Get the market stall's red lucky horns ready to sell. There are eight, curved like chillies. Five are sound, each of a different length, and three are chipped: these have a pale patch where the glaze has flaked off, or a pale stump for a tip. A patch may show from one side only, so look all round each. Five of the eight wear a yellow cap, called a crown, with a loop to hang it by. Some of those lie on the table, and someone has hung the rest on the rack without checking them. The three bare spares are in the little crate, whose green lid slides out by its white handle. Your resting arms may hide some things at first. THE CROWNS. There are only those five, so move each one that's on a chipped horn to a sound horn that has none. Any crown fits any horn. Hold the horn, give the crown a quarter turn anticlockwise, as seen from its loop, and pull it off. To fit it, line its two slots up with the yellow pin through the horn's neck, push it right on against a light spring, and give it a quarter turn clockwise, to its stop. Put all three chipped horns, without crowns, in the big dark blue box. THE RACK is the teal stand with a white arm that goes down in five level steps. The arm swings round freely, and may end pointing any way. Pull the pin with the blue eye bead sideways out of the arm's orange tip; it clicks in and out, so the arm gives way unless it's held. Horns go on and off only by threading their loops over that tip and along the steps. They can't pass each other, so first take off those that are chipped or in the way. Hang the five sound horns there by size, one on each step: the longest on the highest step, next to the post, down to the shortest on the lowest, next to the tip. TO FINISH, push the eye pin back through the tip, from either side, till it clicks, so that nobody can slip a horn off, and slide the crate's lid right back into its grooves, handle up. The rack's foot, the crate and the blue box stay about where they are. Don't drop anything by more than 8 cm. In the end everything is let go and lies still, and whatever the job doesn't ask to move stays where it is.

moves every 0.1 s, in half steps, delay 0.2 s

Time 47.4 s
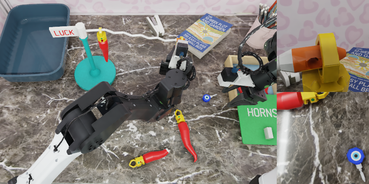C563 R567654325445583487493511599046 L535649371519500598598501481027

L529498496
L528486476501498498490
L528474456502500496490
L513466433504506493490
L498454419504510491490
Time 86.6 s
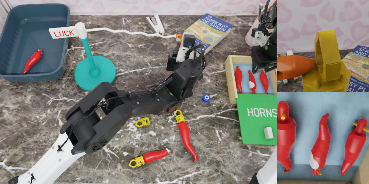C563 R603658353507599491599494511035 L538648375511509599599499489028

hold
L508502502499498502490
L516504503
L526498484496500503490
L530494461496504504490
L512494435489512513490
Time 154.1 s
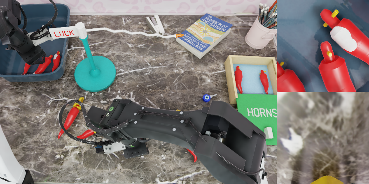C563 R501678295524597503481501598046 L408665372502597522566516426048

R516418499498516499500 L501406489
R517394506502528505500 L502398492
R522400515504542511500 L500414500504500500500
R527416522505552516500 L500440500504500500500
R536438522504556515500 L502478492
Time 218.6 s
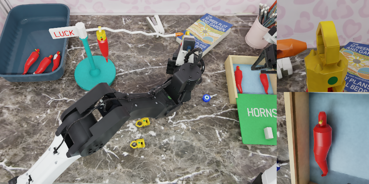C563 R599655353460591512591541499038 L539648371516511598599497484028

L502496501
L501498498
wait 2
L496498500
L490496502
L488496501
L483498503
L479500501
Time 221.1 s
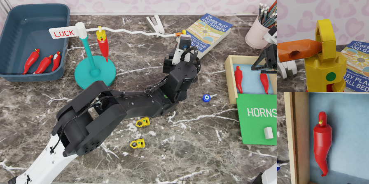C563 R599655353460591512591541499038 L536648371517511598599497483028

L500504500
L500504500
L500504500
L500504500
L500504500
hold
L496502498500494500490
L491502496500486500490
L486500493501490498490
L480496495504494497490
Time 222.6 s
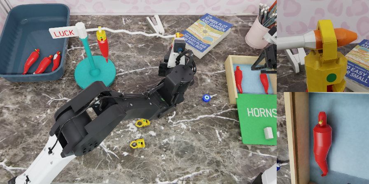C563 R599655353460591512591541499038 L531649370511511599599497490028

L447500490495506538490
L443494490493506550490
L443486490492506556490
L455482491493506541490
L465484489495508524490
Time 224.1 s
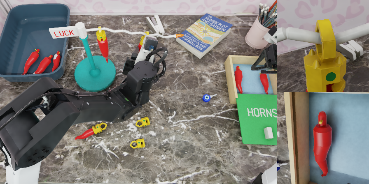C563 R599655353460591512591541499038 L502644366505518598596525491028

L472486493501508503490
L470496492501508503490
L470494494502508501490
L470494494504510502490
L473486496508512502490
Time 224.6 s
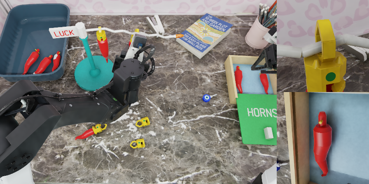C563 R599655353460591512591541499038 L494640364505518598596525491028

L475478497512512504490
L479470498513512500490
L479462498515512496490
L489468499519510480490
L498476499520510465490
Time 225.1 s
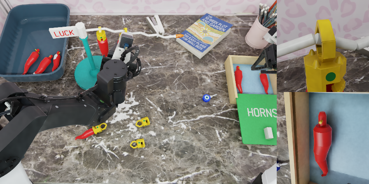C563 R599655353460591512591541499038 L486637364505514599596525491028

L508486502519508462490
L513492506515508465490
L512498508515506470490
L510504507511506474490
L507508508510504476490
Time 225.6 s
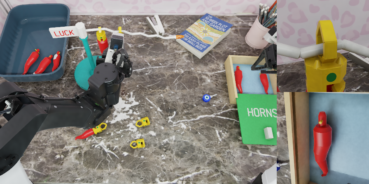C563 R599655353460591512591541499038 L484636364509507599599513490028

L505512507508504479490
L506510505507504486490
L507510504504504491490
L505510503503506495490
L506512501502506496490
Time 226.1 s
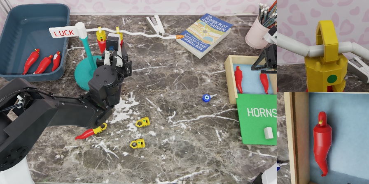C563 R599655353460591512591541499038 L484636365509502600600502491028

L506512501
L506512501
L506510501
L506510501
L505510498
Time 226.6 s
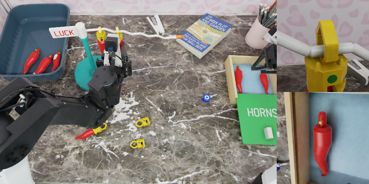C563 R599655353460591512591541499038 L484636365510500600600499490028

L505510498
L503510499
L503510499
L500510500
L500508500
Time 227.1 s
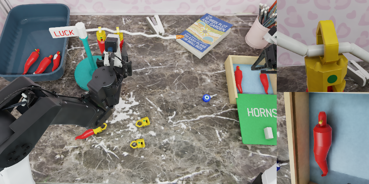C563 R599655353460591512591541499038 L485636365511500599599499489028

L500508500
L500508500
L500506500
L500506500
hold
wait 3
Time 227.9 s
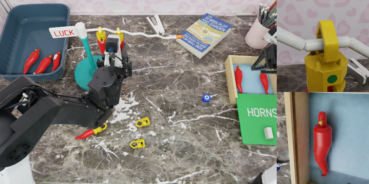C563 R599655353460591512591541499038 L485637366511501599599499489028

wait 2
L500502500
L502504501
L500504500500498500517
L500500500500498500517
L500496500503498499516
L499496502
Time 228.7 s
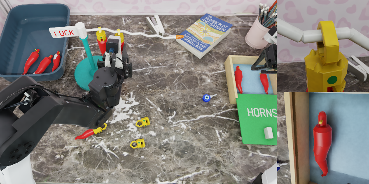C563 R599655353460591512591541499038 L485639366511502599599500489036

L497494501
L497494501
L500494500
L500496500
L495494484
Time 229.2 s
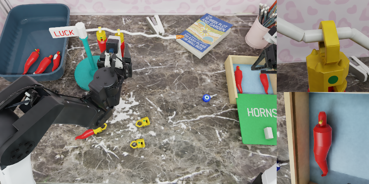C563 R599655353460591512591541499038 L485639366511501599599500489044

L491494469503498499500
L490496453
L494484448
L494470453505498494500
L494462462508498493500
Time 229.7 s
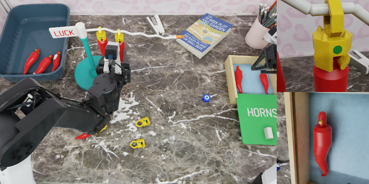C563 R599655353460591512591541499038 L484642361510503599599501490044

L494468468507498495500
L495476478504498496500
L496480480
L499480479504502497500
L500480478
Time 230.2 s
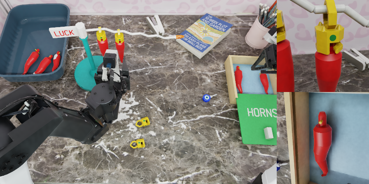C563 R599655353460591512591541499038 L483641355509502600600500491044

L501482476503504499500
L503480477
L502480483
L501478489
L499480493
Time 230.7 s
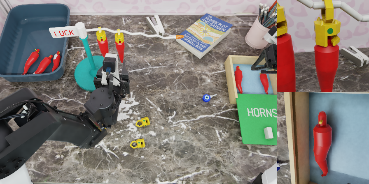C563 R599655353460591512591541499038 L483641352510502599599501490044

L499480493
L501480494
L501480494
L501484494
L500492496
hold
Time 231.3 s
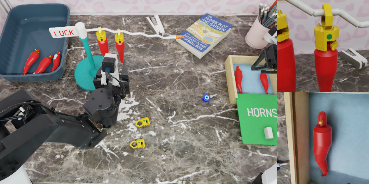C563 R599655353460591512591541499038 L483639351510501599599500490044

hold
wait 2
R504508506506504487495
R509516513514508476495
R501524503521512461500
R489516499530512452500
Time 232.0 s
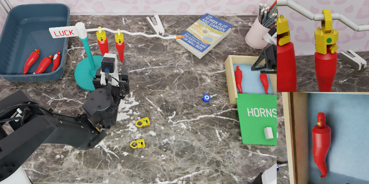C563 R599657353461591512592540498035 L483638351511500599599500489044

R482508500537510447500
R486506511542510447500
R493518523539510457500
R497528530532508467500
R507518535524508478500
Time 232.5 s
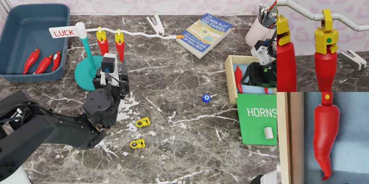C563 R592665345483596522598518499034 L483638351511500599599500489044

R511516537519506485500
R511512537516506490500
R506522528510504494500
R500528518504502496500
R498532513
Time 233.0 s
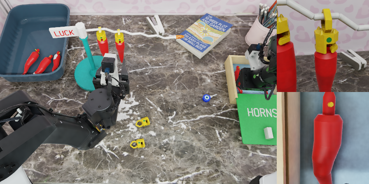C563 R591670347492595531600508499034 L483638351511501599599500489044

R498530508499502497500
R499526506
R501526507
R499526506499502497500
R497526505
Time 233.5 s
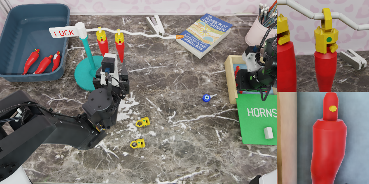C563 R591674348493595531600508499034 L483638351511501599599500489044

R496522503
R495516502
R493514501
R493514501
R493514501
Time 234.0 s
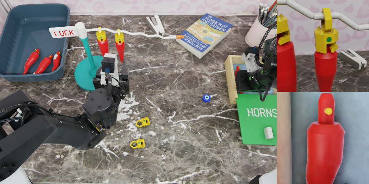C563 R591675349494595530600507498034 L483638351511501599599500489044

R493512501
R493512501
R491512500
R492512498
R492512498
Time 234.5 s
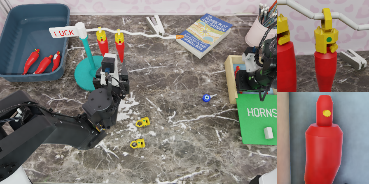C563 R591675349495595531600506497033 L483638351511501599599500489044

R492510498
R490512497
R490510497
R492510498498498504466 L508506488493510496495
R492510498498498504466 L516512477487520491495
R492510494496498504480 L523510453480532486500
R494510490494498504481 L531508437477540480500
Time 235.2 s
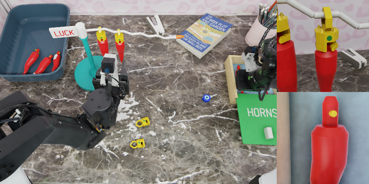C563 R591676350496595532600505497020 L483639350512502599599500488042

R494502495491498505481 L534508427473544478500
R494494499486498506490 L533508425471546477500
R494464499486498506490 L531512428472544480500
R495436493487500505490 L530516430471544481500
R497426487492500503490 L530520444476536486500
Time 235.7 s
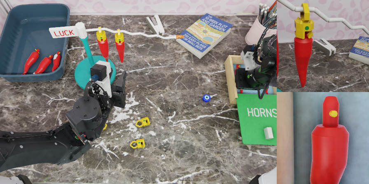C563 R590675351494595531600507498020 L485635337534509593593485467040

R499404502504500500490 L528518447477532488500
R495384515518498500490 L526516448477532488500
R492364525527498500490 L522510446478532487500
R467370522538494505490 L520506445478532485500
R445388513543490508490 L520506445478532485500
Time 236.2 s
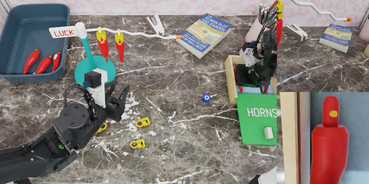C563 R588671349490597522599510498020 L488635327552515584584473453040

R425410503544488511490 L520508445479532488500
R425428494543488512490 L517506448482530487500
R431432495545488513490 L515504452482528487500
R434430494547488514490 L514502453482526487500
R458430508542494510490 L513502469487518491500
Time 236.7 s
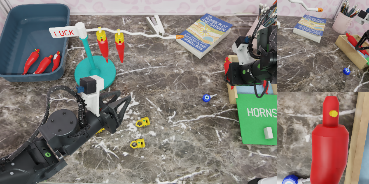C563 R573659346481591537598517509020 L490632316569515570569460440040

R456428512544494511490 L508502479490512493500
R451430509546492511490 L504504487493508496500
R435432497549488513490 L504502488496506496500
R427426495550488516490 L502498492497504496500
R427422499552490517490 L504500496
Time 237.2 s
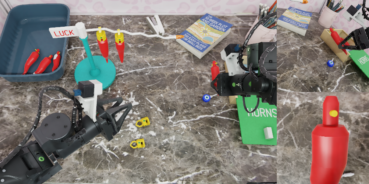C563 R560657339470583547595523520020 L491631311576515563562453437040

R429420503552492517490 L504502497
R429420503552492517490 L505504498
R431418504553494519490 L505504498
R432418507553496519490 L505504498
R434416507553496519490 L505504498
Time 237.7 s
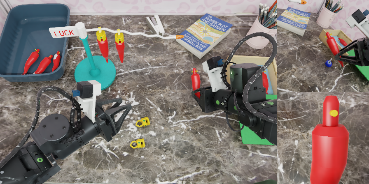C563 R543655331456571555589527536020 L491631311576514563561452437040

R434412507555498520490 L503502499
R434408507556498521490
R434406507556500523490
R433402509556500526490
R433400509556500527490
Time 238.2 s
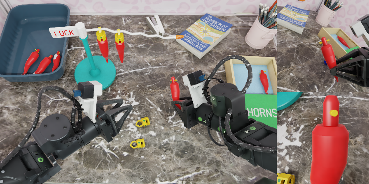C563 R526653322442557559581528552020 L491632310577515562560451437040

R458408522547506523490
R461412521544506524490
R462412519541506525490
R455416509541502525490
R462416510538504523490
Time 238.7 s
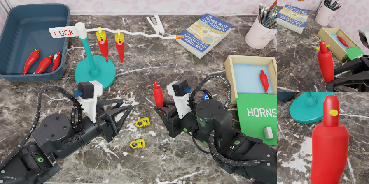C563 R512649317433542561573524564020 L491632310577515562560451437040

R473416518535506524490
R483422521530508521490
R489434522525508517490
R493442519522508515490
R494446517521508512490
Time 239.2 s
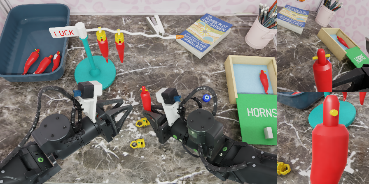C563 R504647314427533560568522570020 L491631310577515562560451437040

R496448518519508512490
R494448517519506512490
R496448518519506512490
R499446520519508512490
R502444523519508512490
